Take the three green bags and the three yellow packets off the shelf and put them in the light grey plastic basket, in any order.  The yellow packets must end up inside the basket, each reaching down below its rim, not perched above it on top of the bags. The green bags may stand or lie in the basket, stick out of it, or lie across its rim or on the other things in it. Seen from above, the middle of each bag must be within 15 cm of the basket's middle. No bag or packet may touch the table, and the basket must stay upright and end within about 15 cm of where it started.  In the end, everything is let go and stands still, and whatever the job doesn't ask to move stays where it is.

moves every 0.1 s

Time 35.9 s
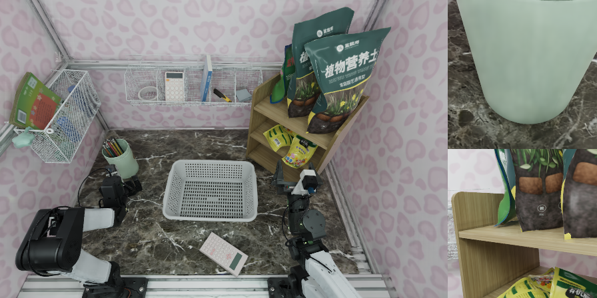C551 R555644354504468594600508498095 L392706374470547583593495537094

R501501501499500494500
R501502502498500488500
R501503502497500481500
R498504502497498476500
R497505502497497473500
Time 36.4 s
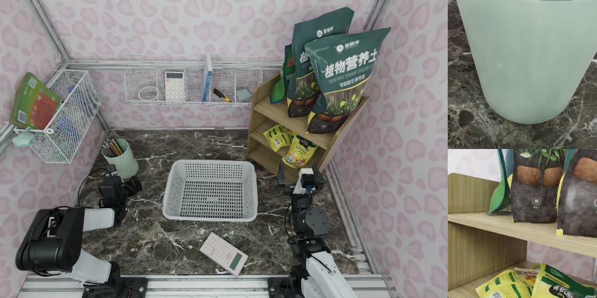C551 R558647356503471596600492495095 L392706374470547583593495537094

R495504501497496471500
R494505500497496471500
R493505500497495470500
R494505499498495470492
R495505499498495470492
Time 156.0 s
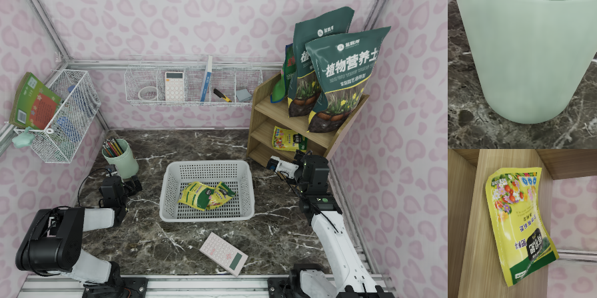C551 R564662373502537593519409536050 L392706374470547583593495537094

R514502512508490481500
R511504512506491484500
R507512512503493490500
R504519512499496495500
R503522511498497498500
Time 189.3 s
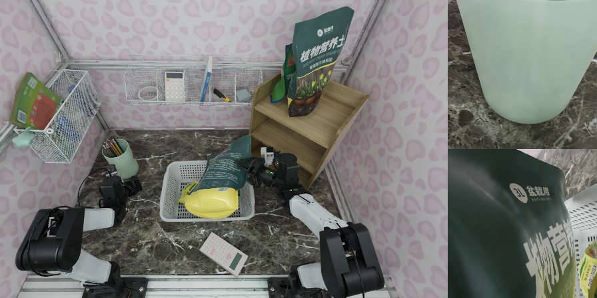C551 R511670369417520553521598496043 L392706374470547583593495537094

R499509501510498504490
R500503501509498503490
R500505500506498503490
R500506500505499502490
R501508499504499502490
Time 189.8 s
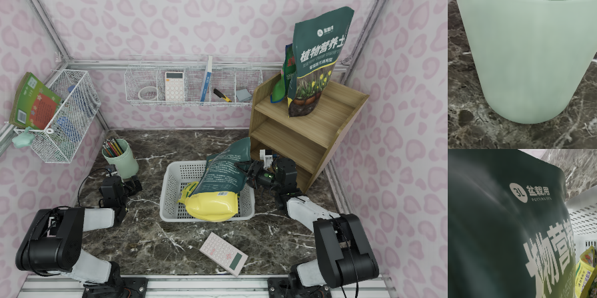C551 R511673369417515553519598502043 L392706374470547583593495537094

R501510499503499502490
R501511500
R502512500
R502514499
R502513498
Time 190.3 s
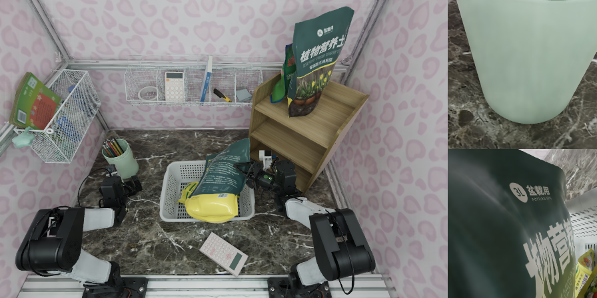C551 R510675370416513553518598506043 L392706374470547583593495537094

R502512498499500501531
R503511498498500501531
R503511499498500500527
R504513499
R503514499
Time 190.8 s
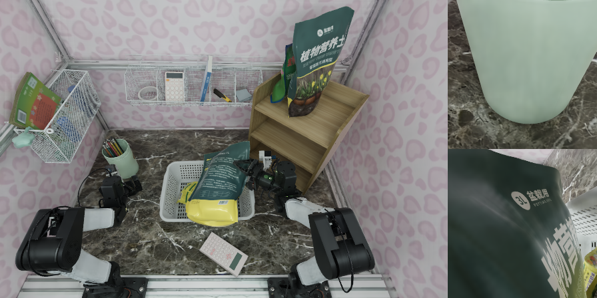C551 R510674369415511552515599504073 L392706374470547583593495537094

R503514499
R502513499
R501509499
R501505499
R500502499
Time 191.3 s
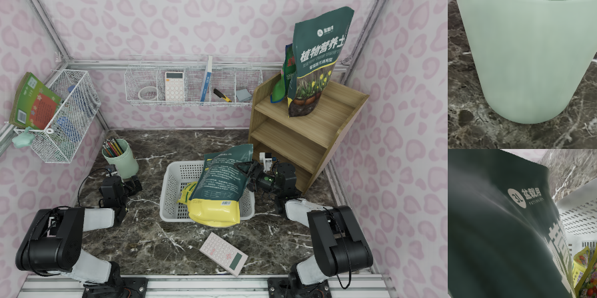C551 R511677369416513552517598504073 L392706374470547583593495537094

hold
hold
hold
R511500494
R521499487
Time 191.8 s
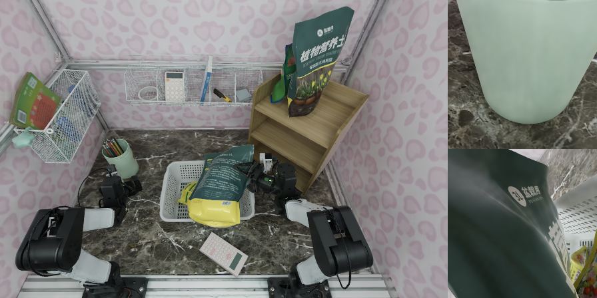C551 R512679368416513552518598504073 L392706374470547583593495537094

R531497479
R535491475
R530489475
R527490479503500498500
R525490483505503495500
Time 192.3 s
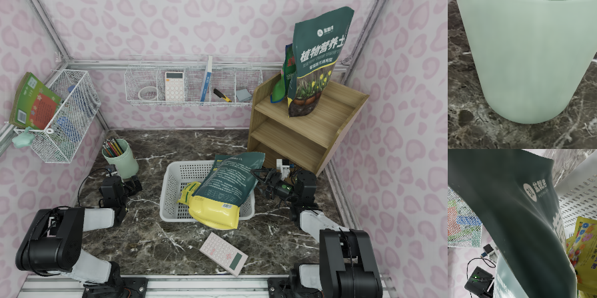C551 R526677361418513556518598504073 L392706374470547583593495537094

R518486493509508491500
R512484503511512487500
R508484512512516485500
R507483519512519484500
R509476524514520483500
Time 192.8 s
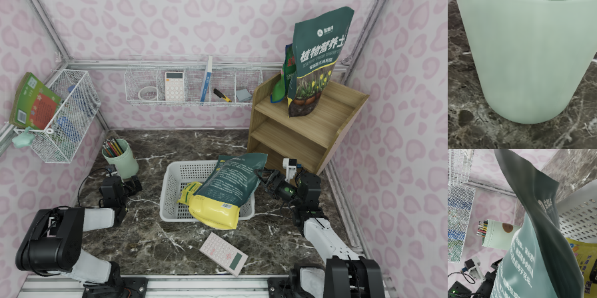C551 R530673362428517567534593513073 L392706374470547583593495537094

R512468527515522483500
R513463527516523482500
R514462526517523482500
R514462525516523482500
R515461524516523482500
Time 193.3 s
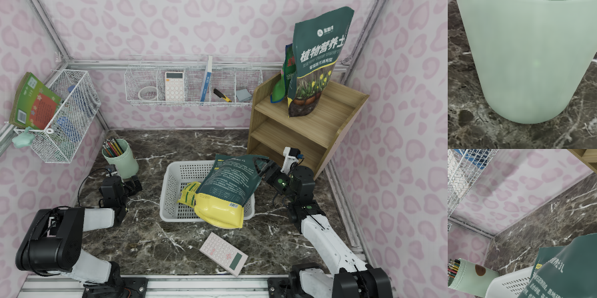C551 R530663370447516584556580520073 L392706374470547583593495537094

R516462522514524482506
R518465520513525482506
R519466519511526482506
R519467518510526482500
R519467518509527482500
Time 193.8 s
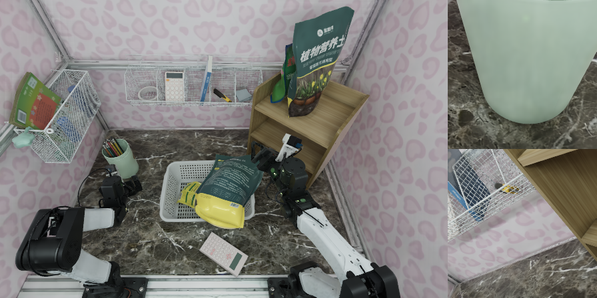C551 R532649376471507595575563518081 L392706374470547583593495537094

R519468516509527482500
R519468514508527482505
R519465512508527482505
R518461511509527482505
R518458509509527483500
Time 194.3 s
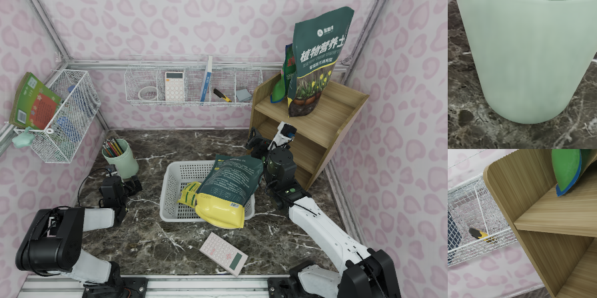C551 R534637382496500600590543503087 L392706374470547583593495537094

R517456507509527483500
R517455505509527484500
R516453503508527484500
R516453501508528484500
R515452499507528484500
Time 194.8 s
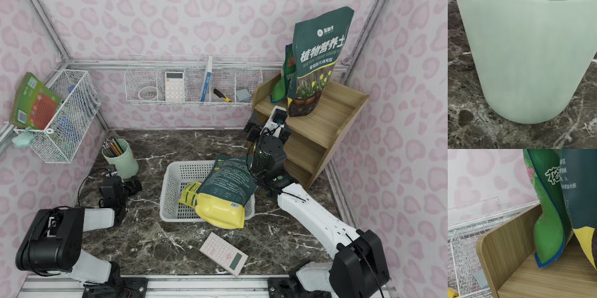C551 R535621386522486597596523482088 L392706374470547583593495537094

R515452498506528485500
R515450496504528485500
R514449495503528485500
R513453494502526487500
R511458494501524488500
